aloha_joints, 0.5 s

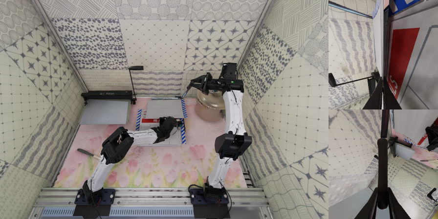R joints -7 112 133 -60 -59 108, 472 -216 397, 50 80 -34, -79 26 -55, 22. L joints -51 131 90 8 -47 64, 455 -66 90, 92 1 -40, -40 -3 -92, 3. Camera -121 -52 888, 64 -1 -77, 0 -100 1
[-0.898, 2.286, 1.569, 0.137, -0.818, 1.116, 0.03, -0.121, 1.963, 2.325, -1.055, -1.022, 1.885, 0.23]

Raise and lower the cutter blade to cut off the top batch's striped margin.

[-0.896, 2.277, 1.556, 0.144, -0.816, 1.121, 0.00, -0.149, 1.677, 1.777, -0.847, -1.077, 1.647, 0.19]
